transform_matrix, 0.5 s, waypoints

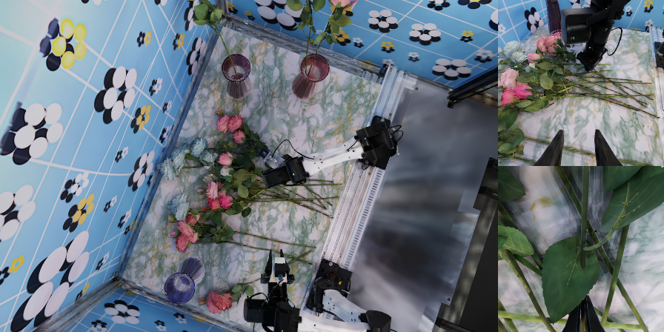R 316 -64 29, 16 -6 -98, -27 -96 1, 3. L 245 215 220, 30 -83 -46, -94 -34 0, 29. Camera 405 40 1210, 2 -6 -100, -93 -36 0
right matrix: 0.949 -0.269 0.164 0.316 -0.262 -0.963 -0.060 -0.064 0.174 0.014 -0.985 0.029; gripper: 0.003
left matrix: 0.160 -0.939 0.303 0.245 -0.437 -0.343 -0.832 0.215 0.885 0.000 -0.465 0.220; gripper: 0.029

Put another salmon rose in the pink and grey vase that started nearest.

right matrix: 0.953 -0.257 0.162 0.316 -0.252 -0.966 -0.052 -0.064 0.170 0.009 -0.985 0.069; gripper: 0.000
left matrix: 0.161 -0.940 0.300 0.245 -0.442 -0.340 -0.830 0.215 0.882 0.001 -0.471 0.220; gripper: 0.030
